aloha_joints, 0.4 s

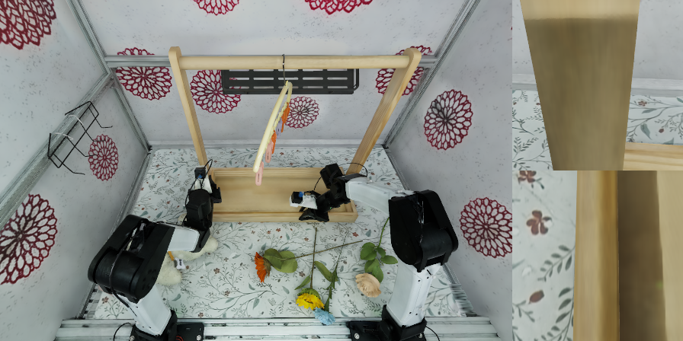R joints 14 115 75 -41 -36 -71, 359 -114 39, 1 59 -81, 100 -2 0, 17. L joints -17 102 35 58 -22 -3, 451 228 143, 99 7 -14, 7 -100 -1, 18. Camera -59 59 798, 64 -1 -77, -1 -100 0
[-0.293, 1.783, 0.612, 1.014, -0.379, -0.047, 0.19, 0.252, 2.013, 1.309, -0.717, -0.624, -1.240, 0.19]

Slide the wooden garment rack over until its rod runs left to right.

[-0.290, 1.778, 0.617, 1.017, -0.366, -0.027, 0.64, 0.251, 2.007, 1.312, -0.712, -0.649, -1.237, 0.54]
